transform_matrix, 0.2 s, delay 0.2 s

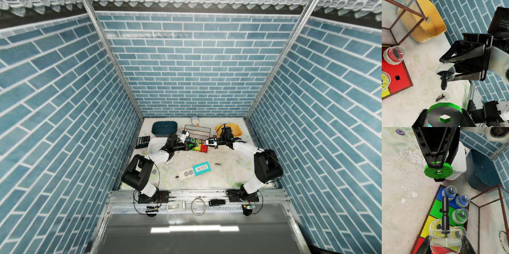R 339 -63 149, 16 89 -43, 87 8 48, 30. L 312 23 166, 25 -93 -25, -47 -35 81, 33. Camera -107 61 891, 63 -1 -77, -1 -100 1
right matrix: -0.463 0.872 0.158 0.339 0.455 0.081 0.887 -0.063 0.761 0.482 -0.435 0.149; gripper: 0.030
left matrix: 0.846 -0.469 0.255 0.312 0.088 -0.348 -0.933 0.023 0.527 0.812 -0.253 0.166; gripper: 0.033

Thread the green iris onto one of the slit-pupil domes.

right matrix: -0.486 0.864 0.133 0.334 0.416 0.095 0.904 -0.060 0.768 0.495 -0.406 0.151; gripper: 0.019
left matrix: 0.870 -0.423 0.255 0.314 0.104 -0.347 -0.932 0.021 0.482 0.837 -0.257 0.170; gripper: 0.023
